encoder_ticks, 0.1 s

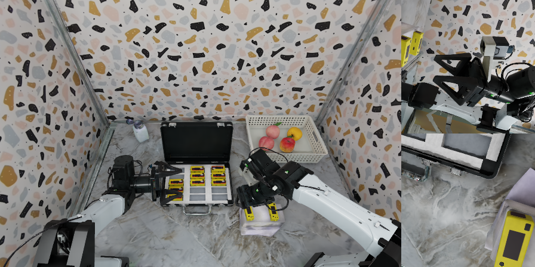R joints 38 78 66 -60 -9 24, 212 -102 161, 15 31 -94, 29 -92 -25, 58. L joints -3 77 32 20 80 -85, 258 124 202, 11 -99 -7, 35 -3 94, 94. Camera -126 47 873, 67 0 -74, 1 -100 0
2484,2934,2800,1365,1944,2326,58,2012,2925,2408,2273,2957,1077,94

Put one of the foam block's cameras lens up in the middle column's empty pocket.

2512,3021,2899,1193,2023,2413,60,2012,2925,2408,2271,2958,1079,94
